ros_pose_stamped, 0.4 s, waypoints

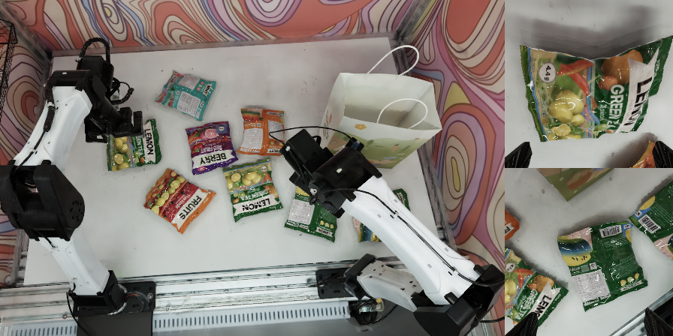R 209 -209 176, 21 -15 -97, -68 -73 -3, 81. L 406 278 93, -1 0 -100, 9 -100 0, 93. Camera 31 -43 890, 31 -2 -95, -7 -100 0
right_pose: {position: {x: 0.2093, y: -0.2090, z: 0.1756}, orientation: {x: 0.922, y: -0.365, z: 0.124, w: 0.033}}
right_gripper: {position: 0.0806}
left_pose: {position: {x: 0.4061, y: 0.2783, z: 0.0926}, orientation: {x: -0.999, y: -0.046, z: 0.007, w: 0.002}}
left_gripper: {position: 0.0931}

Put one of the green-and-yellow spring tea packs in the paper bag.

right_pose: {position: {x: 0.2558, y: -0.0679, z: 0.0971}, orientation: {x: 0.840, y: -0.542, z: 0.003, w: 0.006}}
right_gripper: {position: 0.0935}
left_pose: {position: {x: 0.4063, y: 0.2783, z: 0.0927}, orientation: {x: -0.999, y: -0.046, z: 0.007, w: 0.002}}
left_gripper: {position: 0.0939}
